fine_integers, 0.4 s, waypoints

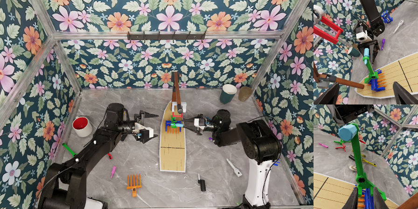R 385 -68 137, 10 99 -1, 89 -9 45, 24. L 316 73 228, 19 -95 -23, -67 4 -74, 84. Camera -107 72 900, 63 -1 -78, -1 -100 0
38516,-6806,13657,-10505,-15216,-16067,2359,31645,7317,22842,9840,-20164,17153,8410

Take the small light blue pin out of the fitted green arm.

36469,-9964,17423,-9568,-17875,-19896,2460,31644,7316,22847,9820,-20172,17175,8528
